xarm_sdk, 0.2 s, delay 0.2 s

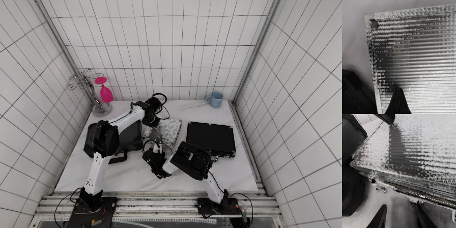R 310 38 19, 85 23 -48, 8 -95 -31, 40. L 450 50 80, 28 -6 -96, -38 -93 -5, 0. Camera -149 -82 881, 66 2 -76, 1 -100 -1
right.set_servo_cartesian([310.3, 38.1, 19.4, -146.9, -55.1, -23.2])
right.set_gripper_position(370)
left.set_servo_cartesian([449.6, 49.7, 79.5, -177.2, -16.3, -22.9])
left.set_gripper_position(0)

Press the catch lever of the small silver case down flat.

right.set_servo_cartesian([318.1, 39.2, 21.1, -146.1, -55.7, -24.2])
right.set_gripper_position(368)
left.set_servo_cartesian([438.1, 49.1, 51.9, -179.0, -12.2, -22.9])
